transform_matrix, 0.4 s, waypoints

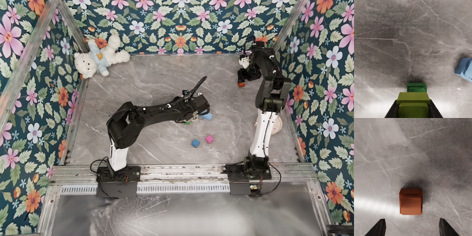R 498 -355 57, 17 5 -98, 24 -97 0, 60. L 275 -15 71, 47 -1 -89, 0 -100 1, 31. Camera -197 32 959, 46 0 -89, -2 -100 0
right matrix: 0.955 0.240 0.173 0.498 0.235 -0.971 0.047 -0.355 0.179 -0.004 -0.984 0.057; gripper: 0.060
left matrix: 0.885 -0.004 0.465 0.275 0.002 -1.000 -0.013 -0.015 0.465 0.013 -0.885 0.071; gripper: 0.031

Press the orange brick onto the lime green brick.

right matrix: 0.944 0.259 0.203 0.504 0.253 -0.966 0.052 -0.356 0.210 0.002 -0.978 0.059; gripper: 0.061
left matrix: 0.892 0.008 0.452 0.276 -0.002 -1.000 0.021 -0.011 0.452 -0.020 -0.892 0.059; gripper: 0.000
